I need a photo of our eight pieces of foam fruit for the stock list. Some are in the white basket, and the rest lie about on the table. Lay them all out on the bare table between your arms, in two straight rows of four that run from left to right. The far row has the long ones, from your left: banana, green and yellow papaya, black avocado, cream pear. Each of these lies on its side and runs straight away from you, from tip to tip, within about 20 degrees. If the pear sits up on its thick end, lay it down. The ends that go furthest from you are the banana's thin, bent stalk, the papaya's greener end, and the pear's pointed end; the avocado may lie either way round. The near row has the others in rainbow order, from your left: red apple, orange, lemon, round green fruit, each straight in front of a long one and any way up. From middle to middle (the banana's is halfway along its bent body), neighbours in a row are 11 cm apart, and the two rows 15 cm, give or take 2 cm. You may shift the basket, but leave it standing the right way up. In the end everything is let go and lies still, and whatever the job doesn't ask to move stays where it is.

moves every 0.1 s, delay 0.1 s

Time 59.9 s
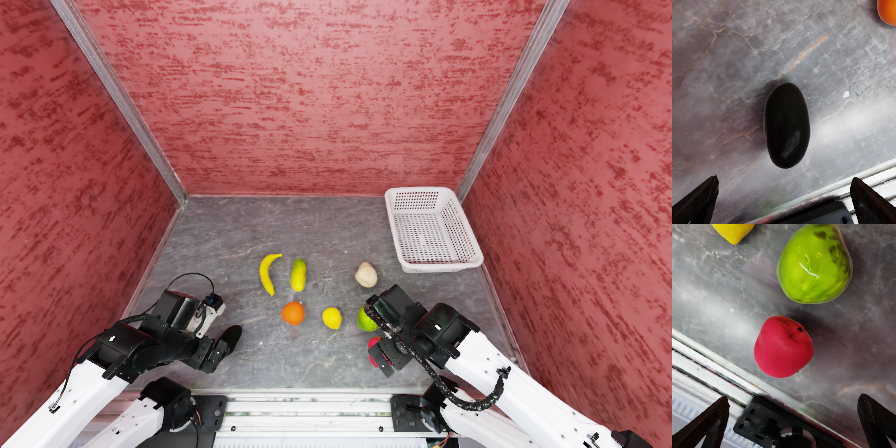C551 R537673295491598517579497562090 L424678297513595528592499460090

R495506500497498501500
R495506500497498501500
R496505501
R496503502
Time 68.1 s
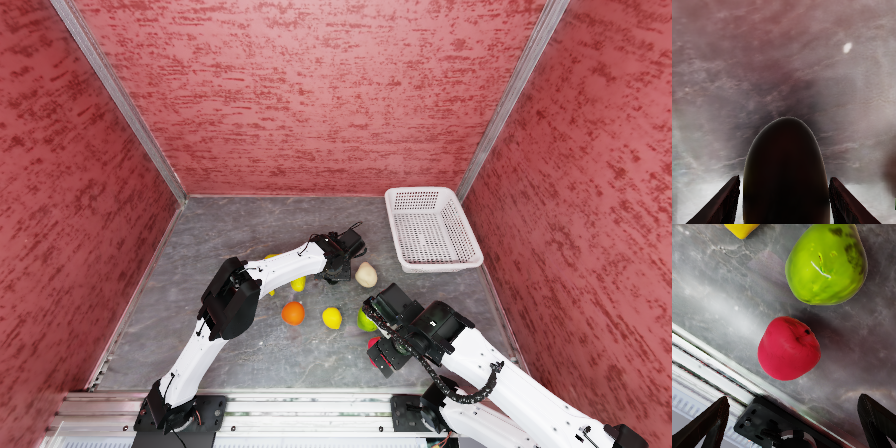C551 R536674294490599513577499564090 L500697358500594534600500499069

L501497501
L501497500
L501497500
L500498500
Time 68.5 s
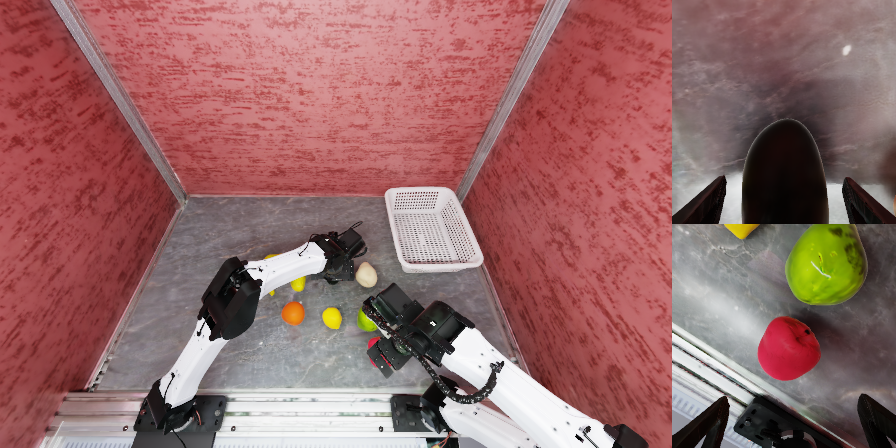C551 R536674294490599513577499564090 L500696358500594534600500499079

hold
hold
hold
hold
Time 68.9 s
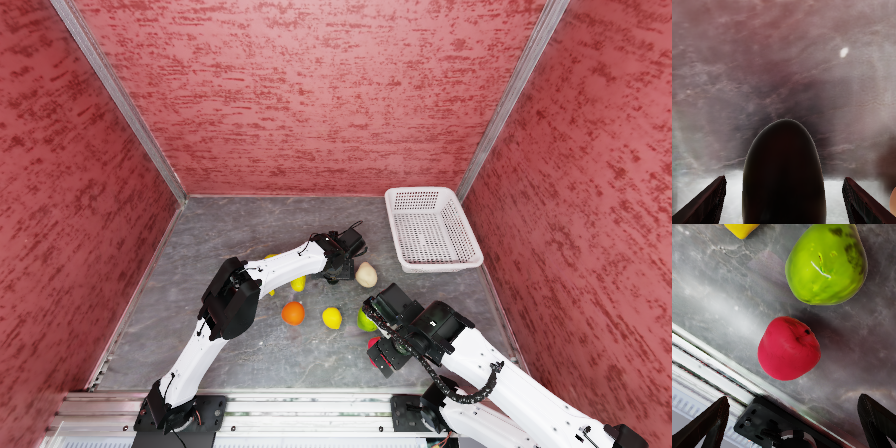C551 R536674294490599513577499564090 L500696358500594534600500499079

hold
hold
R498508498 L500496498
R496516497 L500492497
R495532500 L500476491
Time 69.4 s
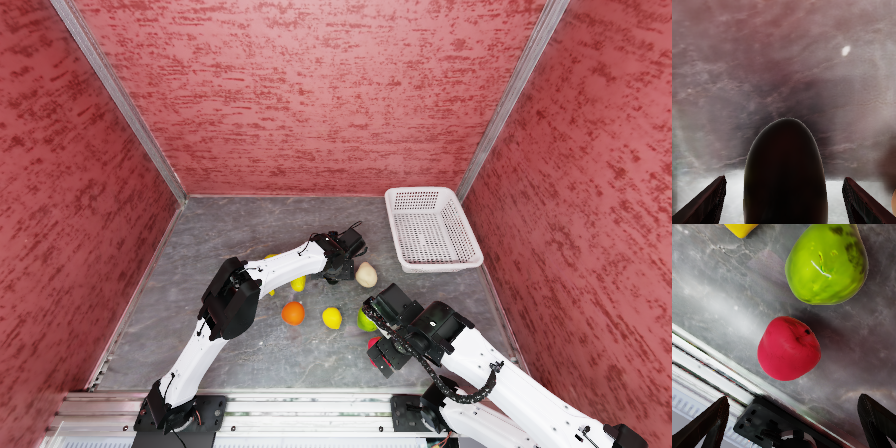C551 R536675294490599513577499564090 L500696358500594534600501499079

R491541504 L501461486
R489541508 L487446479501500498512
R487535512503500503500 L474434475503499497512
R486524513505500505500 L448437471504498497506
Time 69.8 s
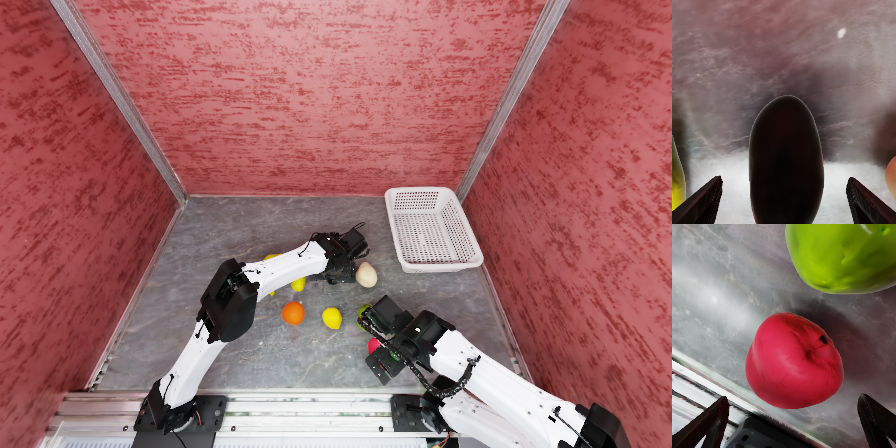C551 R537689292494599509577499564090 L499691353498595532600503497087

R487517513505499505500 L432449471505498497500
R489510510504500504495 L421467471506498498500
R491506508503500503495 L421477477507498497500
R494503505503500502494 L424479480509499496500
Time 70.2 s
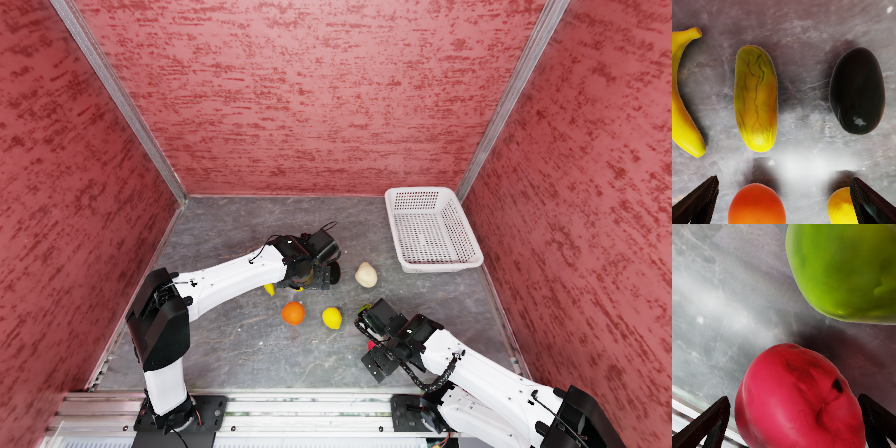C551 R535694295492599511577499564088 L477677340497595532600504499090

R496502503502500502494 L427477480510500496500
R497502501501500501494 L428477479510501496500
R497501500501499501494 L427478478510502497500
R498501500501499501494 L426481476508502498500
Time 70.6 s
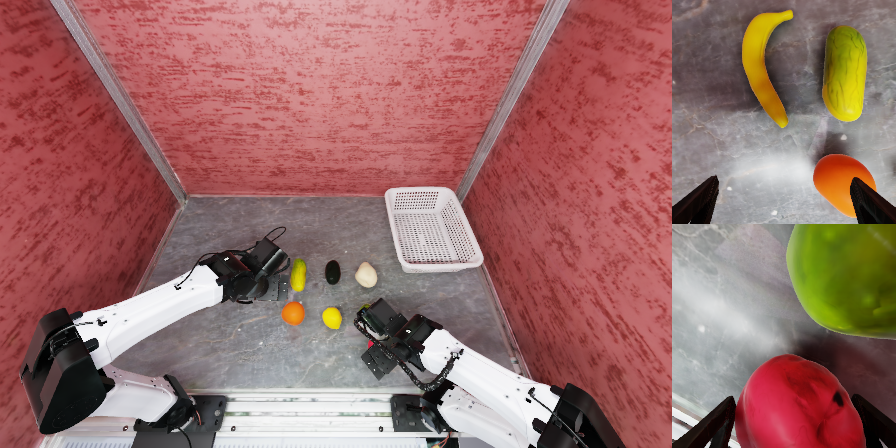C551 R534695296490599513577499564080 L450672331497592538600502502090

R498501500500500501494 L427484473507503498500
R499500500500500501494 L427487470505504499500
R499500500500500500494 L427490466503506500500
R499500500500500500494 L435493466501508501500
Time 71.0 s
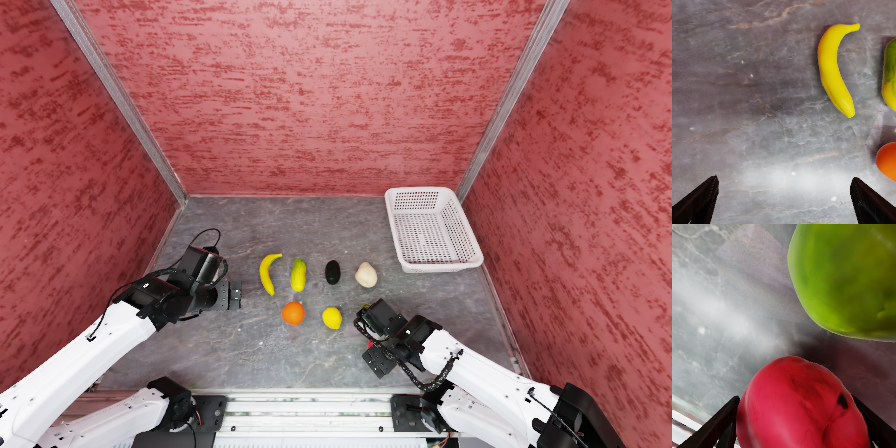C551 R534695296490599513577499564071 L423665324497589546600500507090

R499500500500500500494 L445495468500510501500
R500500500500500500494 L467500475499513500500
R500500500500500500494 L483502482499514499500
R500500500500500500494 L500503490500514498500
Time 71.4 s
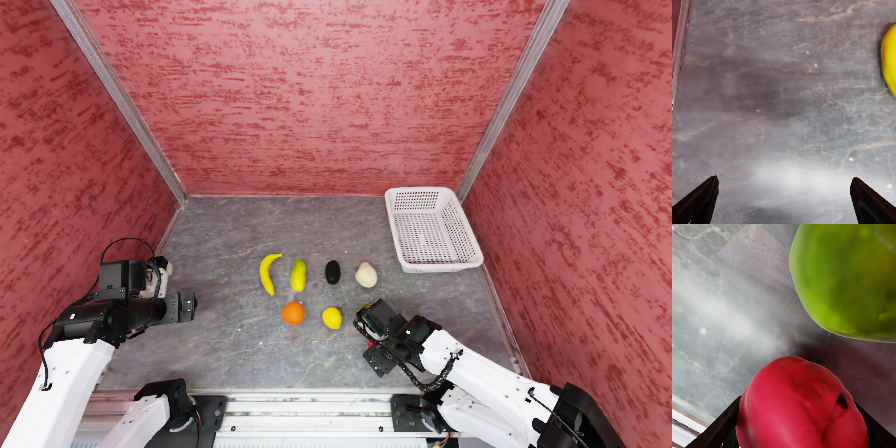C551 R533695296490599513577500564065 L401662315493588546599502511090

R500500500500500500495 L507502496502511498500
R500500500500500500495 L508501499503508498500
R500500500500500500507 L507500500503505498500
L505500500503503498500
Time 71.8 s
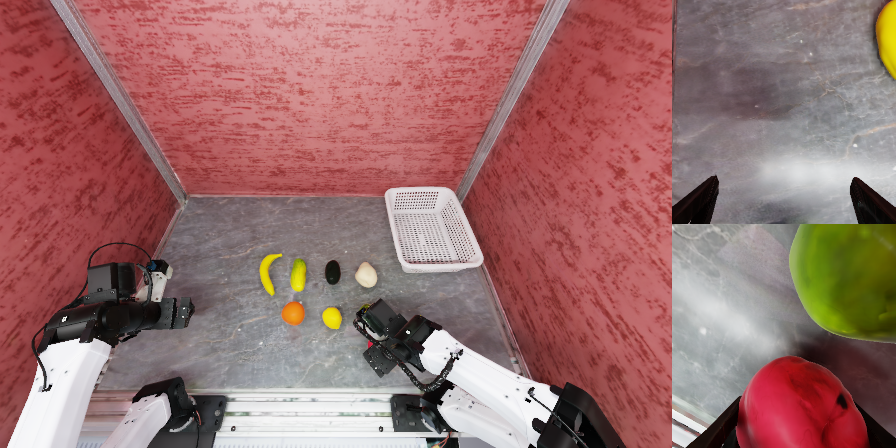C551 R533695296490599513577500564064 L401663313497589545600502502090

L505500500503502498500
L504500500503501498500
L502500501
L501499502
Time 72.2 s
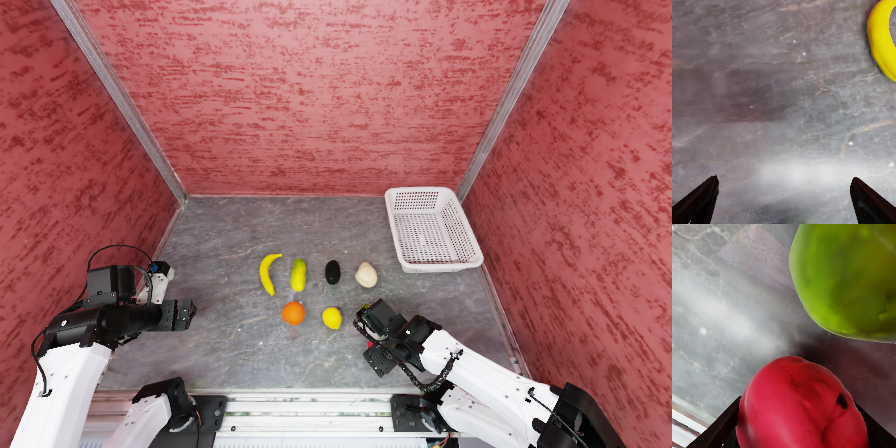C551 R533695296490599513577500564064 L402663313499589546600501500090

L499499502
L499499502
L498499502
L499499502
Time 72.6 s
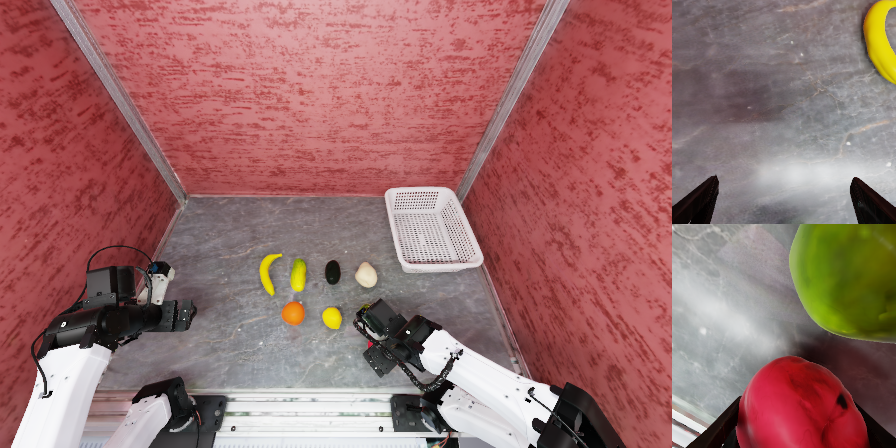C551 R533695296490599513577500564064 L403663313500588547600500500090

hold
hold
hold
hold
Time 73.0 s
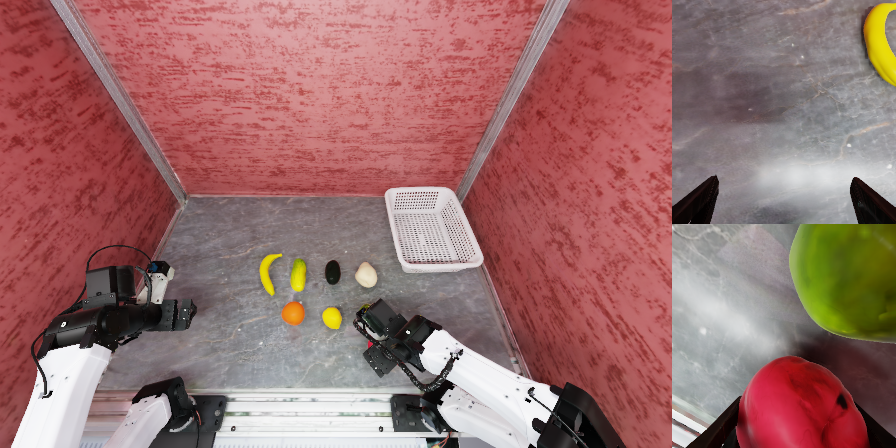C551 R533695296490599513577500564064 L403663313500588547600500500090

R500495500
R500491500
R499476500
R496461501
R471456509501497501500
R450462513500496500500
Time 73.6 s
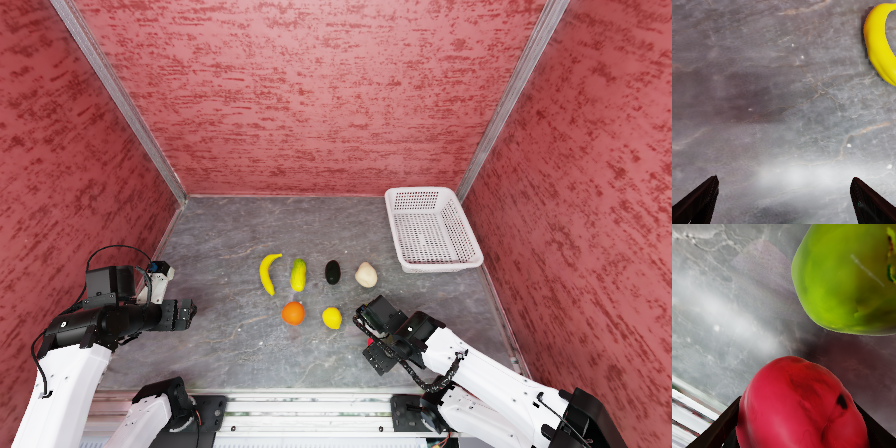C551 R531689297489598514577500564064 L403663313500588547600500500090

R434474515499495499500
R430481519499496498500
R427480523501496500500
R424477526503495501500
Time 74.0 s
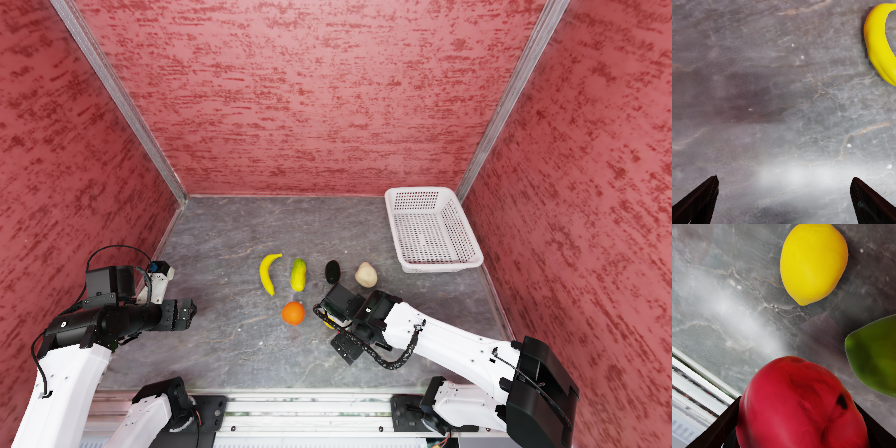C551 R510681301489599510570501571064 L403663313500588547600500500090

R424478525502494501500
R427480523502493500500
R428480522501492499500
R429481520501491498500
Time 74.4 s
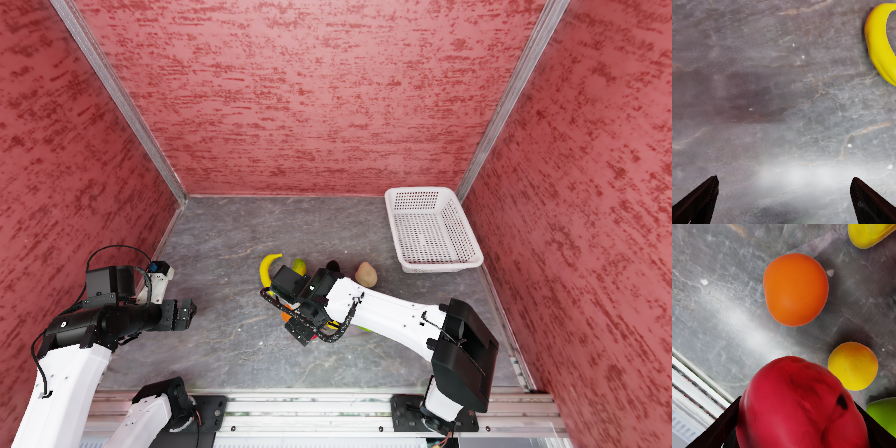C551 R482675309485598511564501577064 L402663313500588547600500500090

R430484519502490500500
R433487518503490501500
R440504516503490502500
R443519516504490503500
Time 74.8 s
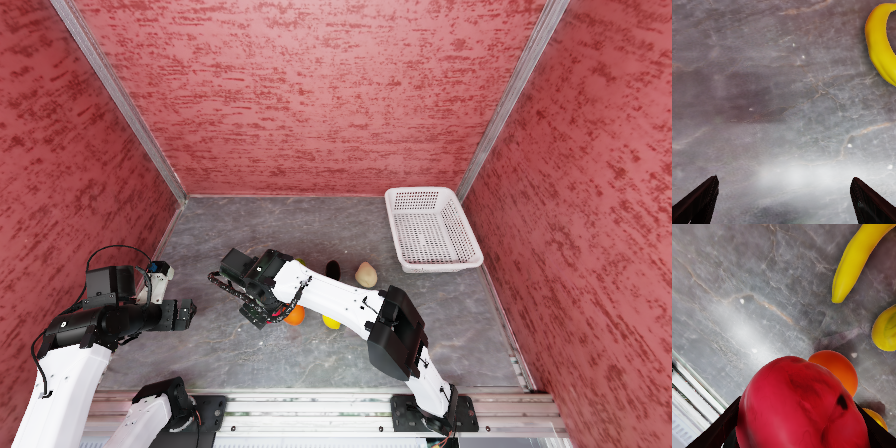C551 R455670317479597513558502582064 L402663313500588547600500500090

R467541509501492498500
R484554504499493494500
R495549502498495493500
R497543502498496493500
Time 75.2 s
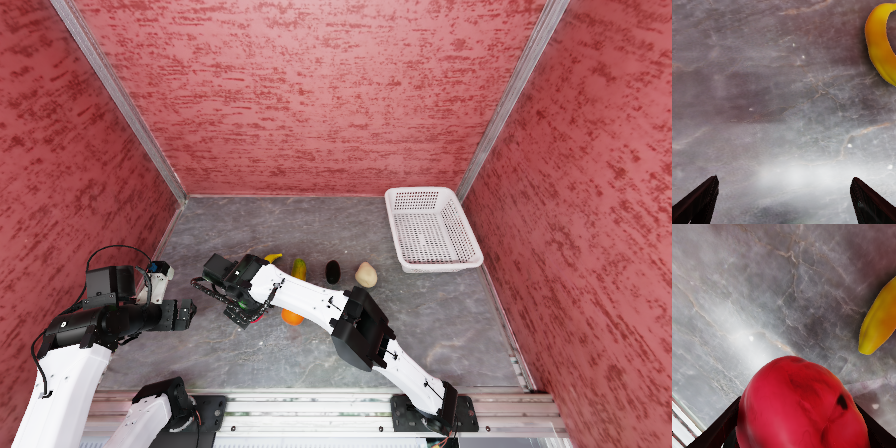C551 R445682320480597512553501585064 L402663313500588547600500500090

R497533502498497495500
R496525502499497497500
R495513502
R494505503501497502500
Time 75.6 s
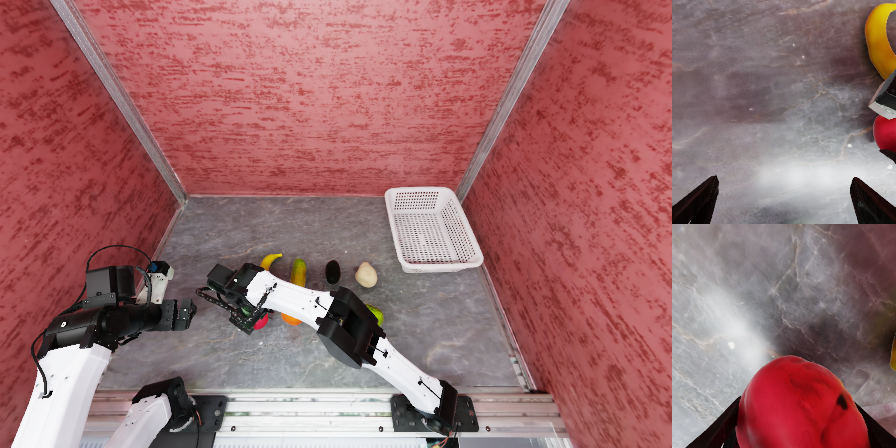C551 R445693319487599508552500585064 L402663313500588547600500500090

R495503502501498502500
R497503501
R499503501
R499502501
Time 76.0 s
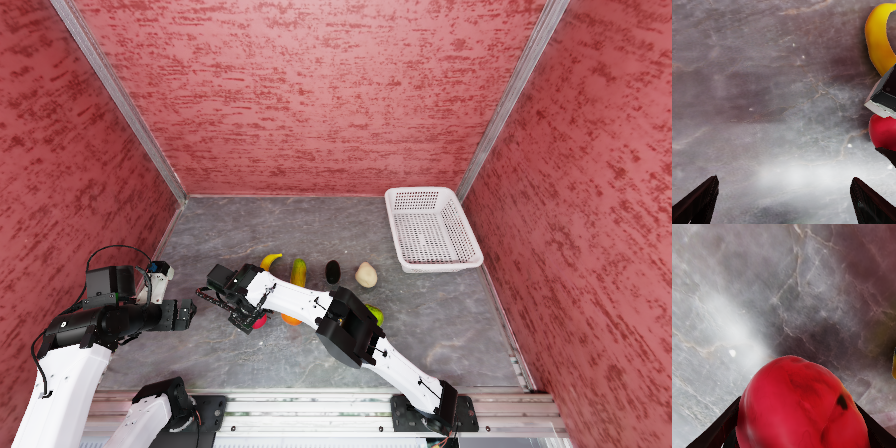C551 R444693320485598509552500585064 L402663313500588547600500500090

R500502500
R500502501
R500502500500498499527
R501502500500499499527
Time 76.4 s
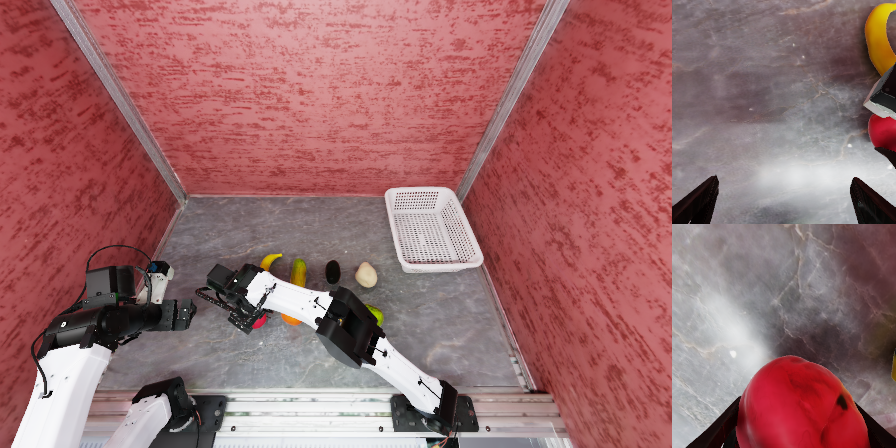C551 R444693320485598509551500586070 L402663313500588547600500500090

R501502500500499499516
R501502500
R501502500
hold
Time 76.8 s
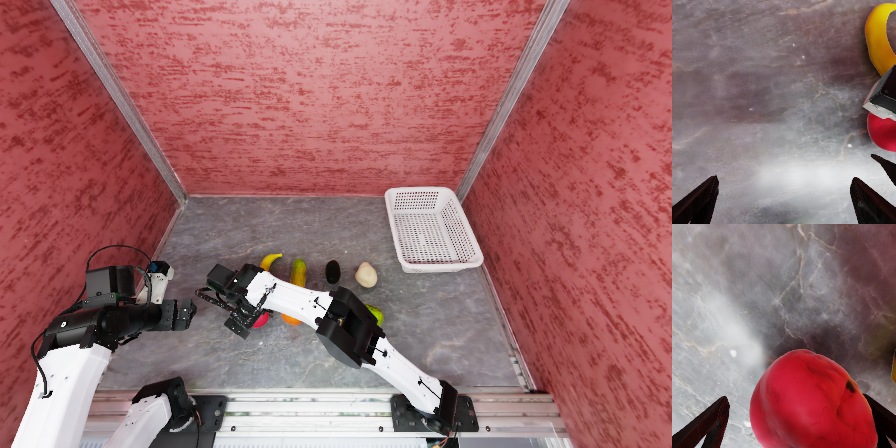C551 R444693320485598509550499587090 L402663313500588547600500500090

hold
hold
hold
hold
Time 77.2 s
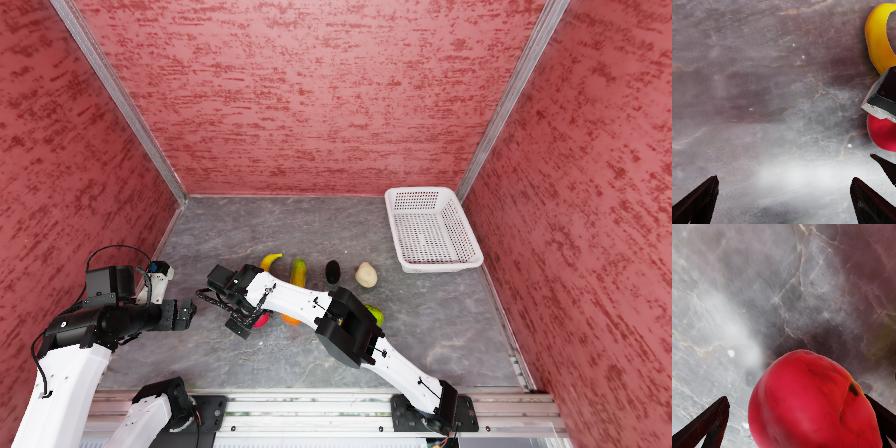C551 R444694320486599509550499587090 L402663313500588547600500500090

hold
R499498501
R499499501
hold
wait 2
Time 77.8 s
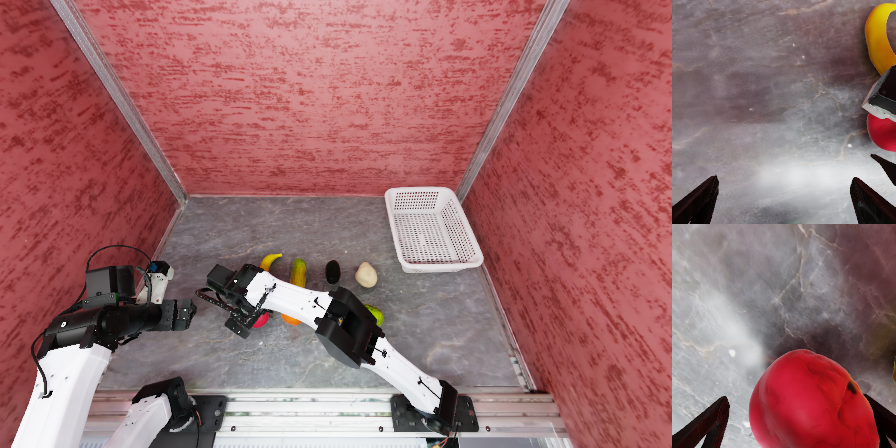C551 R444694320486599509550499587090 L402663313500588547600500500090

R500497500
R500493500
R500479500
R501467500
R508455499501500502500
R517449498501500502500
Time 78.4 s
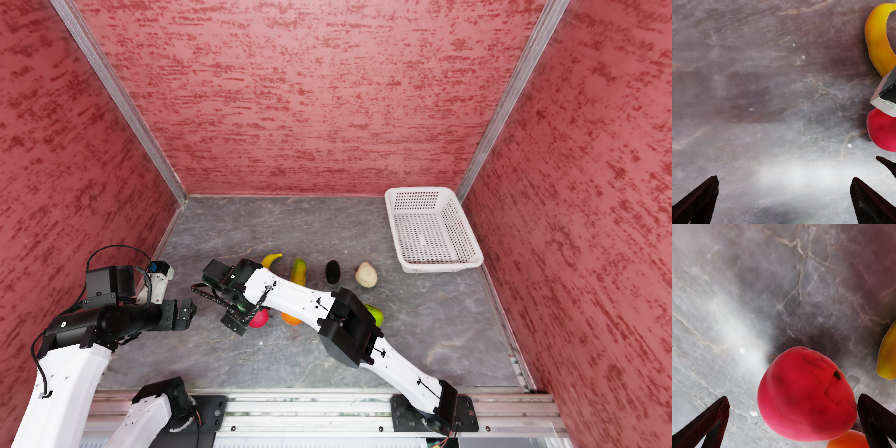C551 R442687321483598510550500587090 L402663313500588547600500500090

R543461499496501493500
R561464503493501488500
R571473505492501486500
R573481506493501487500
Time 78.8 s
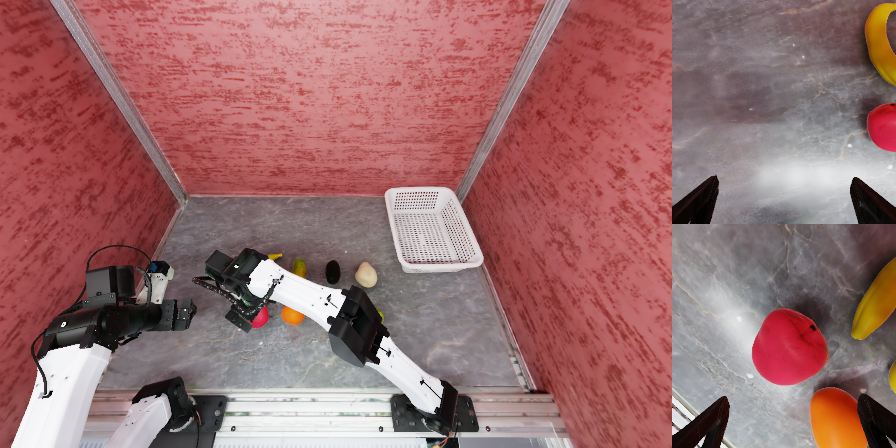C551 R452680321491599507550499587090 L402663313500588547600500500090

R558486500494500491500
R539485497497498496500
R519485497
R510486496
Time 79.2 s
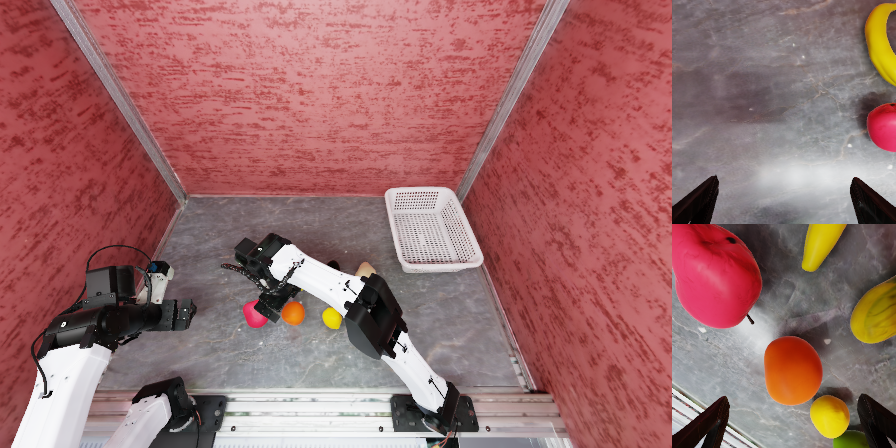C551 R469679323502600500552499586090 L402663313500588547600500500090

R505486498
R504487498
R504486498
R504486498
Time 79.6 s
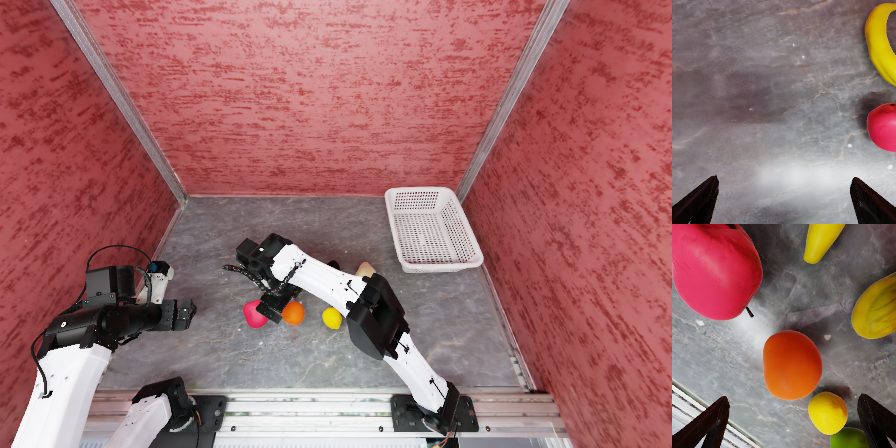C551 R470678323503600500550499587090 L402663313500588547600500500090

R503487498
R502492499
R501498499
R501503500
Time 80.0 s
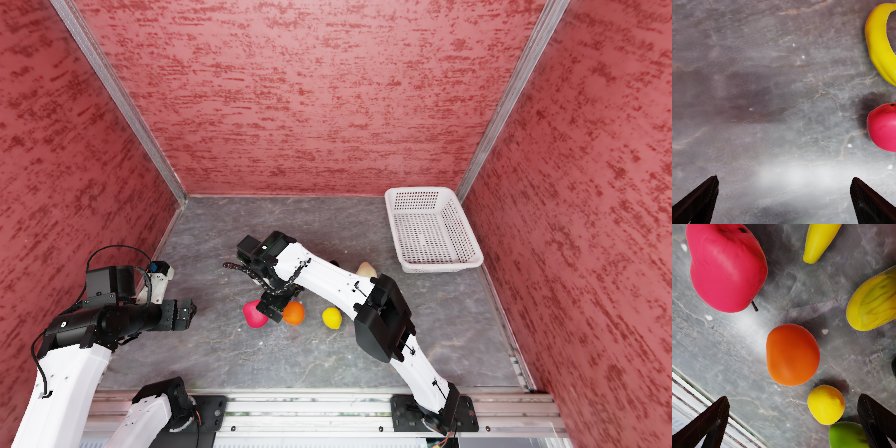C551 R470674322500600501550499587090 L402663313500588547600500500090

R500504499
R500504500
R500503500
R500503501
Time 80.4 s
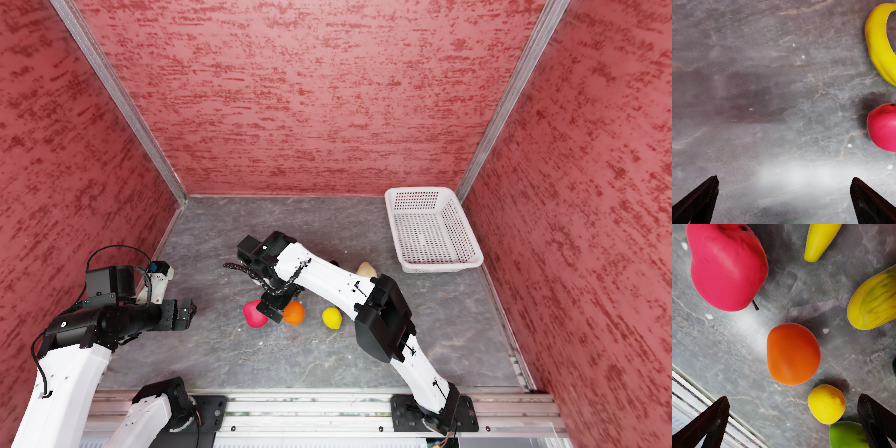C551 R470674322500600501550499587090 L402663313500588547600500500090

R500503500
R500502500
R500503500
R500503500
R500502500
R500502500
R500502500
R500502500
R500502500
R500502500
R500502500
R502510499
R504517498
R503529498500501499500
R499532501
R494529505502501503500
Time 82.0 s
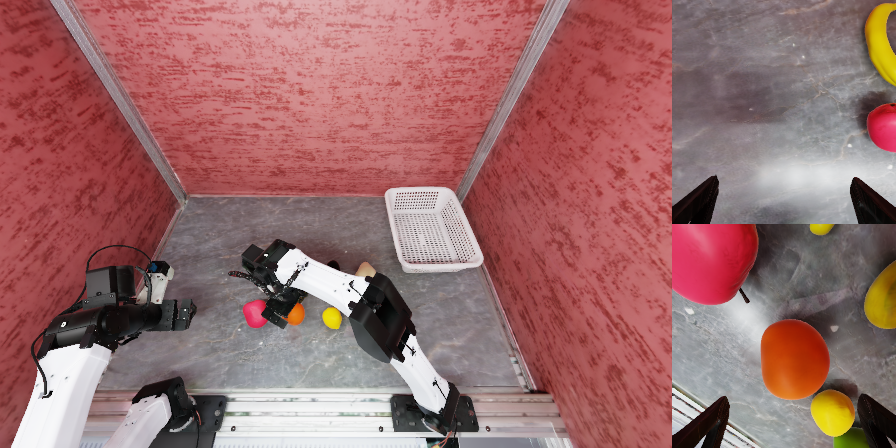C551 R473683320505600498550499587090 L402663313500588547600500500090

R492526506503501504500
R490519507503501505500
R493518505502501503500
R494512504502501502495
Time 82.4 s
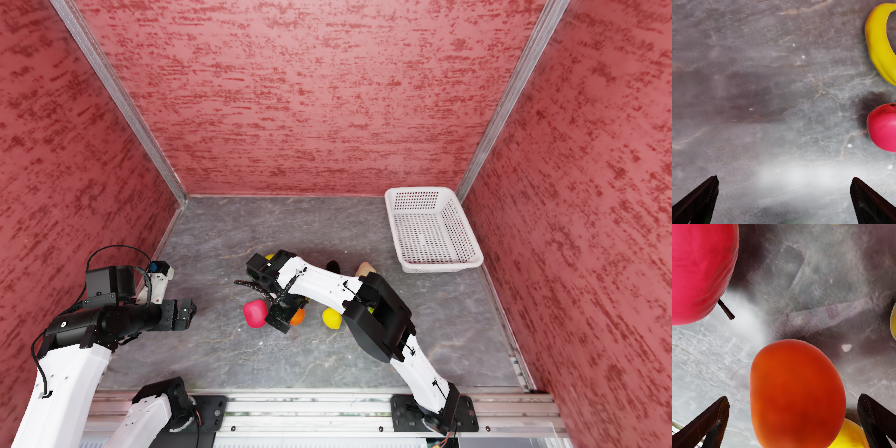C551 R473692321503600499550499587090 L402663313500588547600500500090

R495508503501501502495
R497504502501501501494
R499502501501501501494
R499502500500501500494
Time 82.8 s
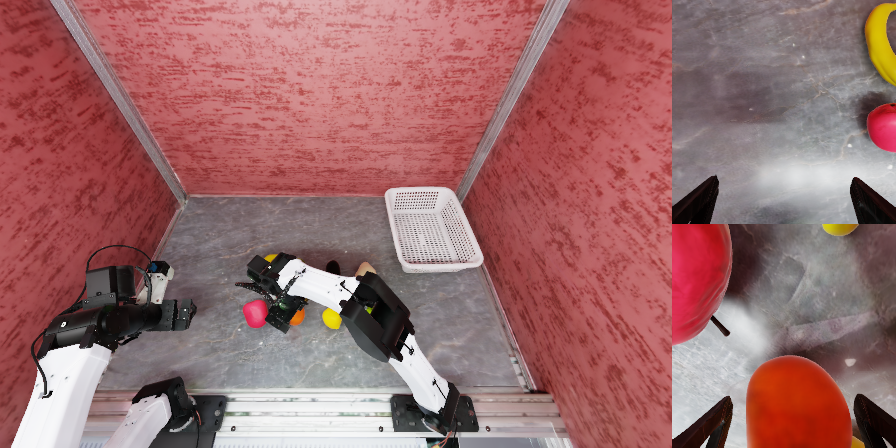C551 R472694322502600500550499587084 L402663313500588547600500500090

R500501500500501500494
R499499501500501500494
R499499501500501500494
R499499501500501500494
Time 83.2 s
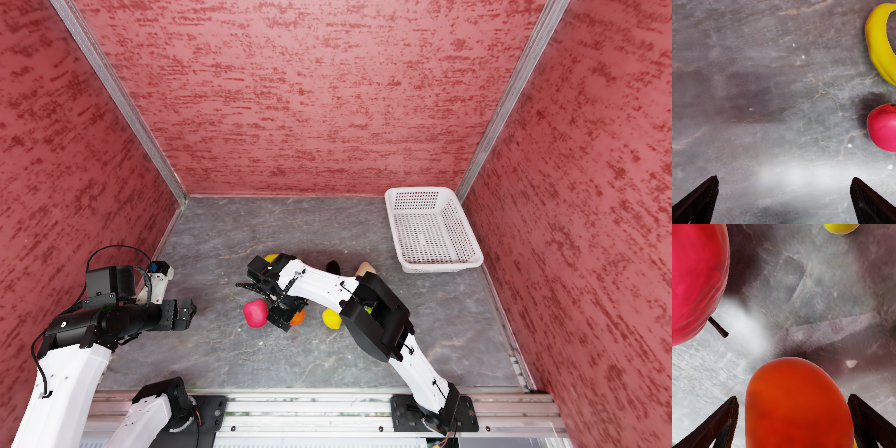C551 R472695321502600500550499587075 L402663313500588547600500500090

R499499500500501501494
R499498500500501501494
R499498500500500501494
R499498501501500501494
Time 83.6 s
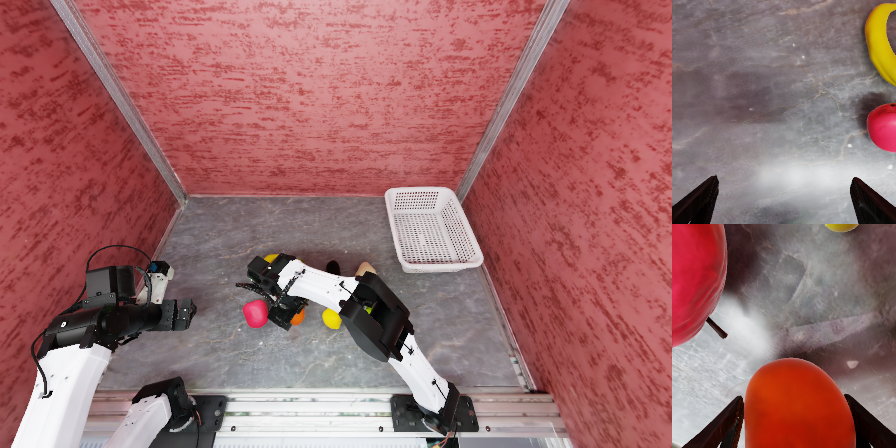C551 R472695321502600500550499586067 L402663313500588547600500500090

R499498500501500501494
R499498501501500501494
R500498500500500500494
R500498501500500500494
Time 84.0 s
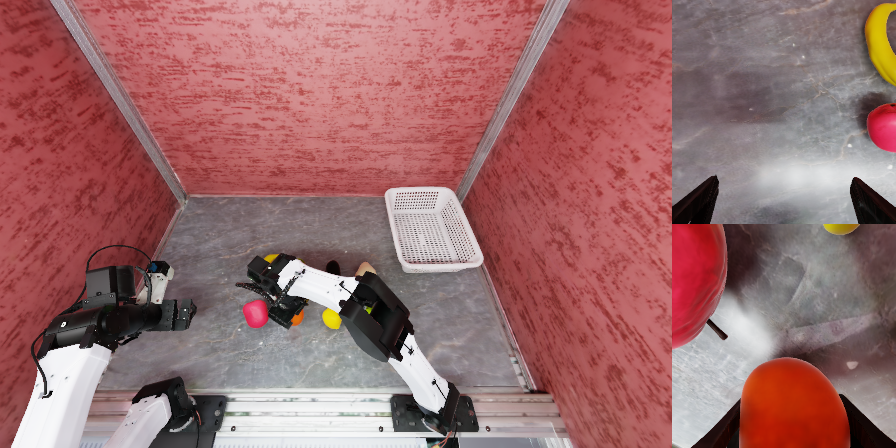C551 R472695322502600500550499586059 L402663313500588547600500500090

R500498500500500500494
R500498500500500500494
R500498500500500500494
R500498500500500500494
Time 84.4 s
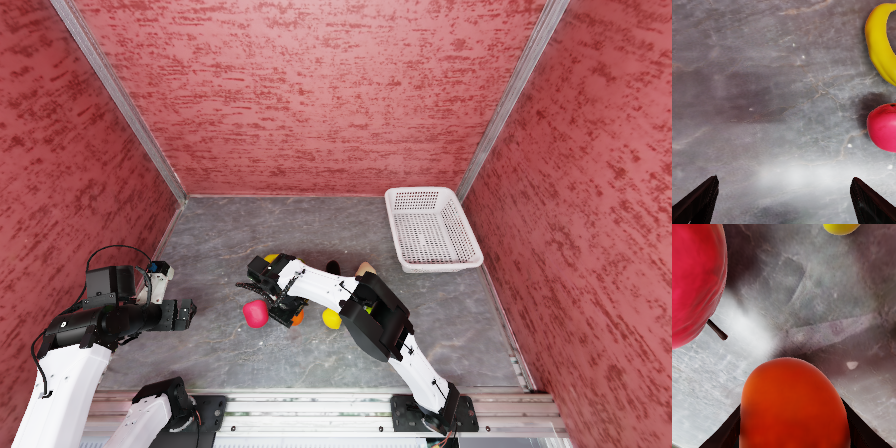C551 R472695322502600500550499586053 L402663313500588547600500500090

R500498500500500500495
R500498500500500500495
R500494500500500500507
R500490500
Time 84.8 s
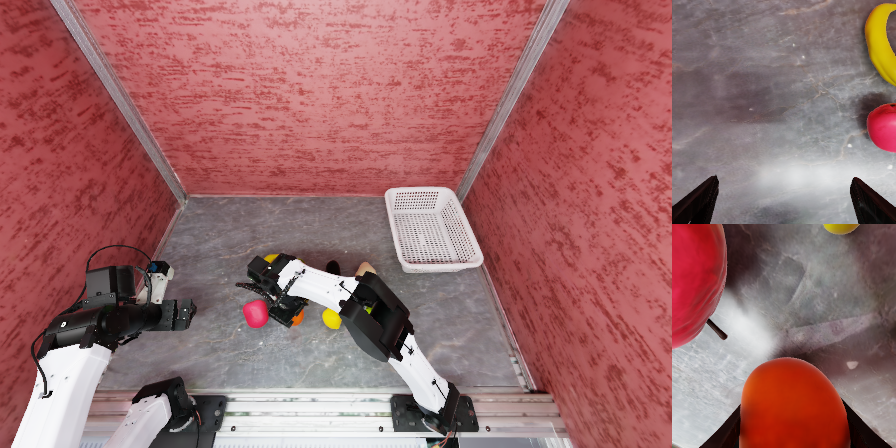C551 R472695321502600500550499586053 L402663313500588547600500500090

R500474500
R501460499
R503466492501499501500
R507478484
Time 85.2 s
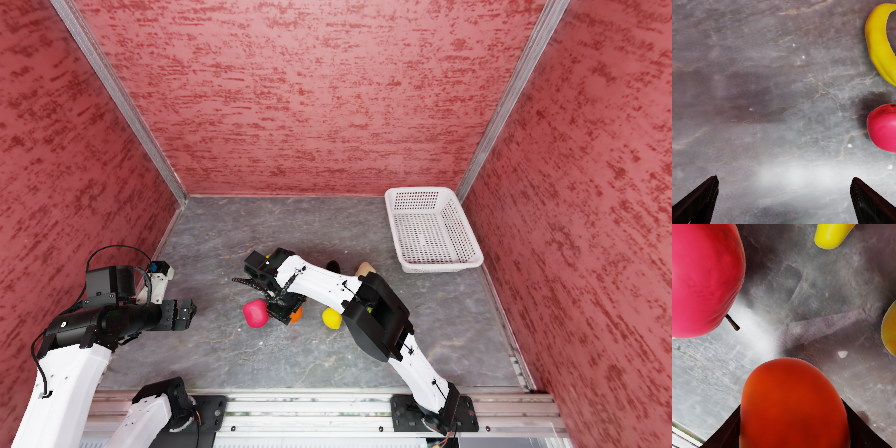C551 R471689322501600500550499586053 L402663313500588547600500500090

R510501485
R506519489
R500525494
R496522498
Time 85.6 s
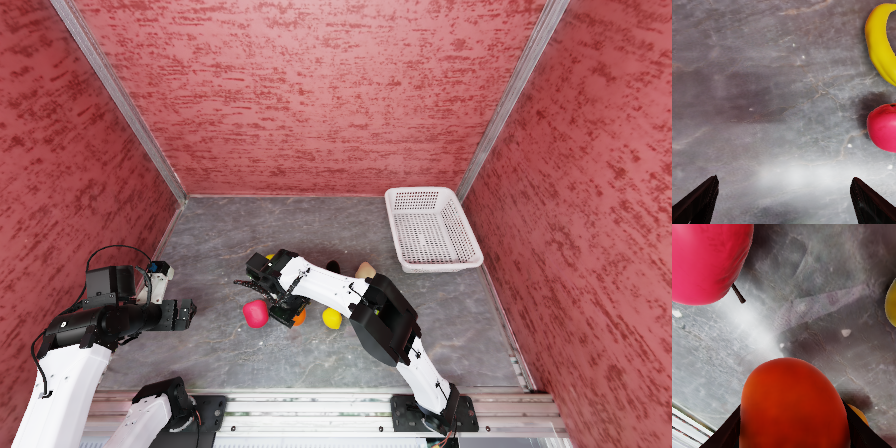C551 R474688319503600499550499586053 L402663313500588547600500500090

R494515500502499502500
R495512499
R497510498
R499509497
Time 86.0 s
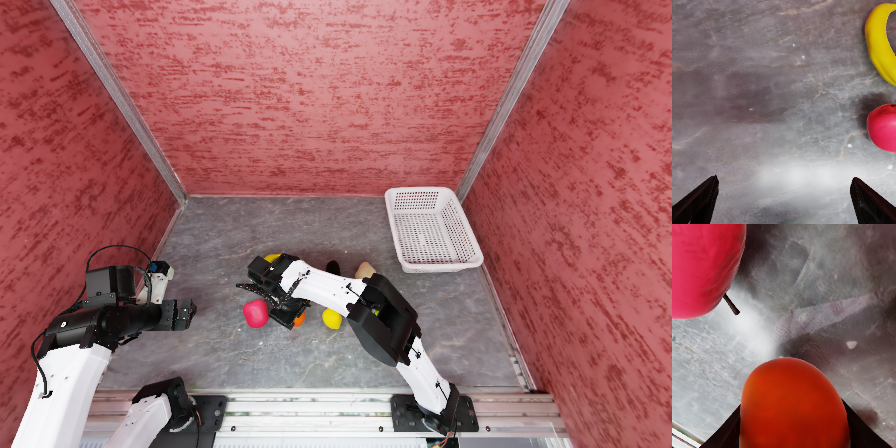C551 R473691319500600501551499586053 L402663313500588547600500500090

R500509496
R500508496
R500506497
R500504499
